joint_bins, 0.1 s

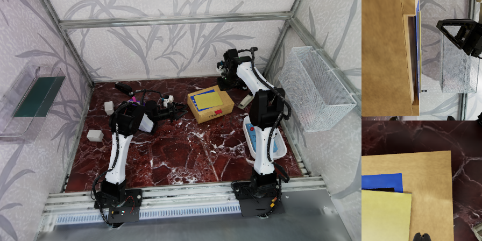R joints 7 126 118 -62 -2 -7, 502 -227 134, 34 9 -94, 26 -97 0, 0. L joints -21 136 62 75 56 -90, 414 -15 85, 21 -98 0, -1 0 100, 41. Camera -199 32 872, 57 -2 -82, -6 -100 -2

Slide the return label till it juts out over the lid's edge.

128 128 122 134 128 128 1 128 128 128 128 128 128 110
